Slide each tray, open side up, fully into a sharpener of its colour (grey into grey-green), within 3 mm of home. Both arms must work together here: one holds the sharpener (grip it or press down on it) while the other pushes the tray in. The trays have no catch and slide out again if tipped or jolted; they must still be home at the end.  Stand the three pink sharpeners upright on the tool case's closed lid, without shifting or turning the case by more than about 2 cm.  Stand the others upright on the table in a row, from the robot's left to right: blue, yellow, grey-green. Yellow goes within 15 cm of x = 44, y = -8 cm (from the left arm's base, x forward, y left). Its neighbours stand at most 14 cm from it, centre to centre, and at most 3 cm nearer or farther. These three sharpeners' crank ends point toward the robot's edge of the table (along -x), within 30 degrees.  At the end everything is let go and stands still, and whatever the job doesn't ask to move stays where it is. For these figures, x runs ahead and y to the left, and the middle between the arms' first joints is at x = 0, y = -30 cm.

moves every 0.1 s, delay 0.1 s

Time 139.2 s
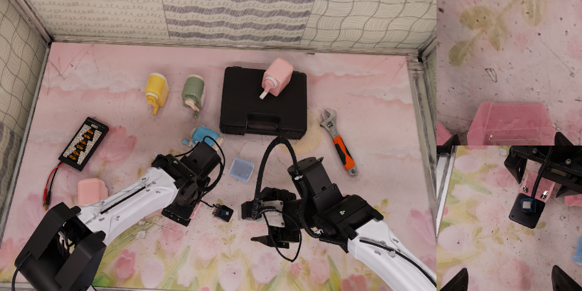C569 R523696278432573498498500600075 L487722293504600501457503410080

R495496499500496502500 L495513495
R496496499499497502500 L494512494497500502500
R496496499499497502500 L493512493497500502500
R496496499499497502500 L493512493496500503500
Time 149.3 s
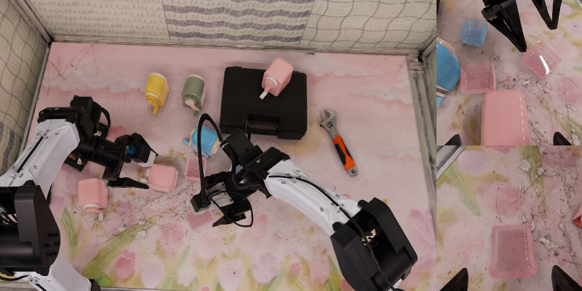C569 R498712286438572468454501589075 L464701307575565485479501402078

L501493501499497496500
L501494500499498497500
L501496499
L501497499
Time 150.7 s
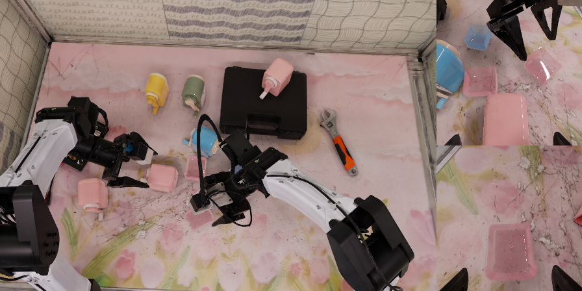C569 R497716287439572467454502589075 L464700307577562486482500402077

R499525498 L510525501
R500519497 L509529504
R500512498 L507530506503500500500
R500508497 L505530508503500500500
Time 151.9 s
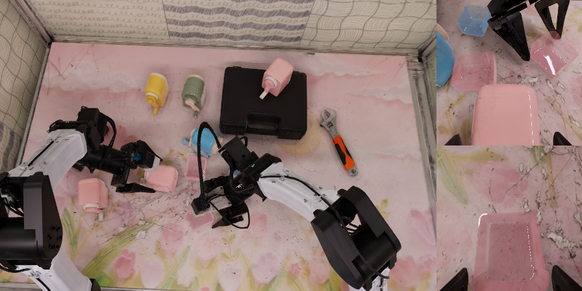C569 R497724286439572468454501589067 L466712308577563488484501401077

R499500499500500500460 L504508501
R499500499500500500460 L503505500
R500500499500500500460
R500500500500500500460
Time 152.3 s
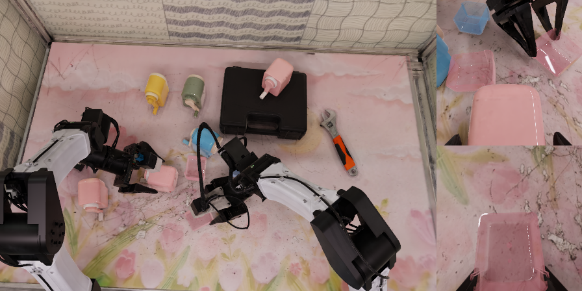C569 R497724286439572467454501589054 L467714308577562487483501401077

L500499501500500500460
L500499500500500500460
L500499500500500500460
L500499500500500500460
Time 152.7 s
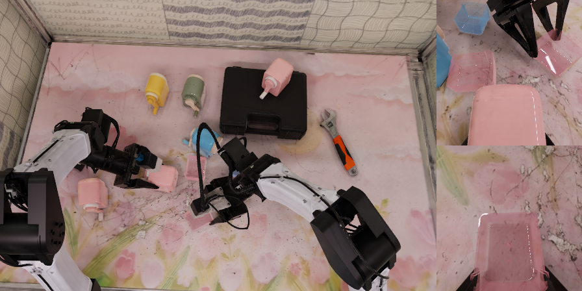C569 R497724286439572467453501589054 L467714308577562487483501401054

L500499500500500500460
L500499500500500500460
R501492500
R501484500
R504473499500503500490
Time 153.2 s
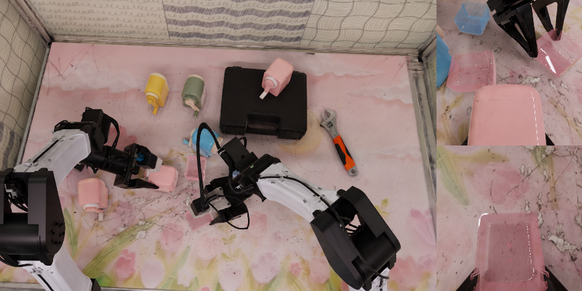C569 R497724286439572467453501589054 L467714308577562487483501401054

R506462498501506500490
R515457494502513501490 L500492500
R523458491502520501490 L500485500
R528465489502525500490 L500471500
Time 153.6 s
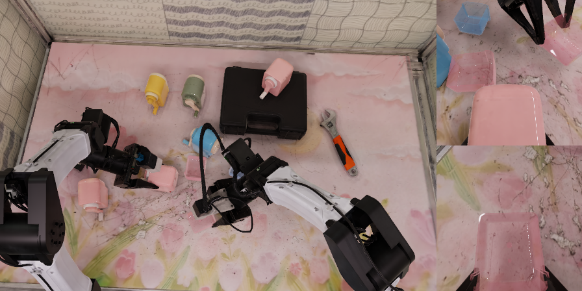C569 R500717282438572469458502591054 L467714308577562487483500401054

R525470495503528500490 L500458502
R521473500504527501490 L502446501502501500490
R518475503504526501490 L505441497502502500490
R514478506504523501490 L506447493
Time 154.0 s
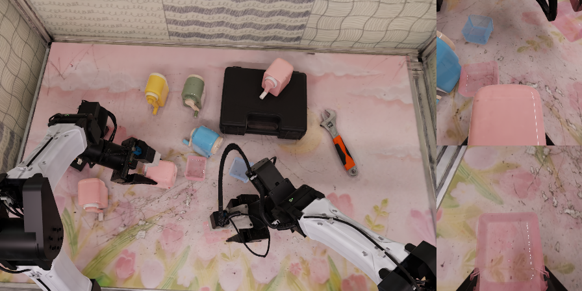C569 R510710274434573485482504598054 L467703309577562487482501402054

R515480505504522501490 L517458485499506499490
R516480504504522501490 L527466479498509499490
R516481502504521501490 L531472478499510499490
R516479502504521502490 L534474479500511498490
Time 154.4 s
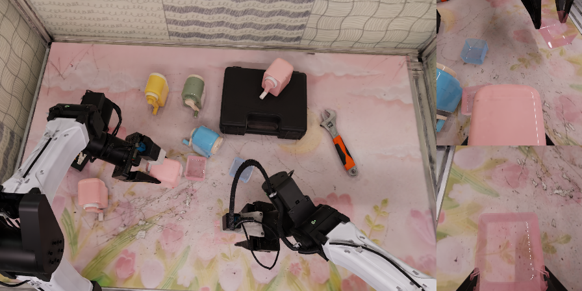C569 R516707272433575498501504600054 L475695304575562478473499404054

R516479501504522502490 L534474481502510497490
R517481501504521502490 L533476483502510497490
R517481500503521501490 L535477482502510496490
R519482500503522501490 L536477482502510496490
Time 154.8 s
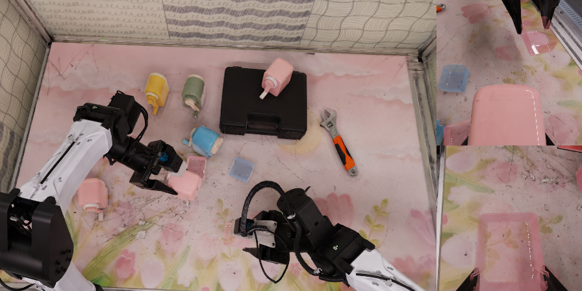C569 R521702269433574511518502598054 L486692297572561467460498408054

R520484498502521500490 L535479483502509496490
R522485497501523500490 L536479483502510496490
R523485498501524499490 L536480484502510496490
R522487499501522499490 L532482487502509496490
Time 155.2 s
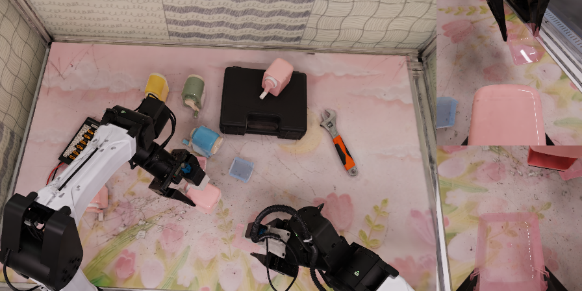C569 R527698266436574522535501594054 L497688290568561459449499414054

R521488501501523499490 L528486488500507496490
R520489502501522499490 L522490491499505497490
R518490503501521499490 L519493494498504498490
R514491505502517500490 L514493497499503498490
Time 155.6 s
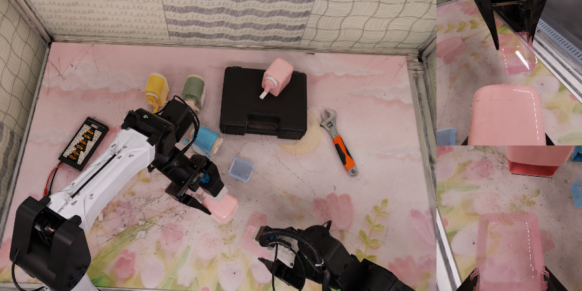C569 R531696263442575531549501587054 L505686285565560453441500419054

R506491510502515501490 L512493498499502498490
R500490514503513502490 L509492498499502498490
R495487515504511503490 L509492498499502498490
R494485515505509504490 L508493499
